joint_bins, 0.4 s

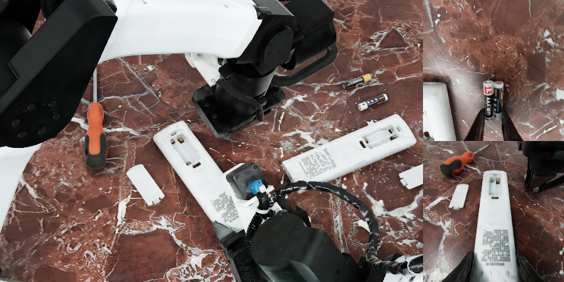R joints 72 99 22 41 22 17, 169 18 19, 58 60 -55, 71 -71 -2, 49. L joints -43 122 88 -55 -11 -88, 308 53 17, 13 14 -98, 70 -72 -1, 19. Camera -107 -4 700, 49 10 -87, 19 -98 0

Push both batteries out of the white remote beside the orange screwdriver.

127 127 125 133 127 126 192 128 128 130 125 128 129 88
